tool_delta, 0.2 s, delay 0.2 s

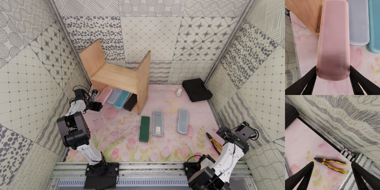R 547 746 276, 50 76 42, 64 0 -77, 92. L -351 791 534, 16 83 53, 96 -1 -28, 75. Camera 898, 0 78 63, 100 -1 0

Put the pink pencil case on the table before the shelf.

R500500500500500500500 L396580428509506486483
